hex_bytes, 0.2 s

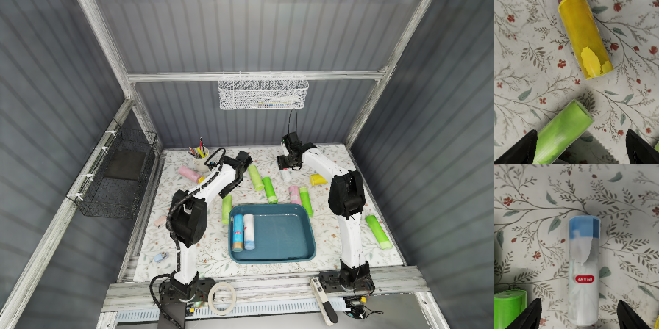R 204 804 663, -8 89 46, 98 -2 20, 70. L -100 781 506, -31 91 29, 65 -2 76, 75. Camera 908, 0 77 63, 100 0 0

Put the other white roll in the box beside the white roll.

8098067F48018087FA475A1B8BD99092883661537B
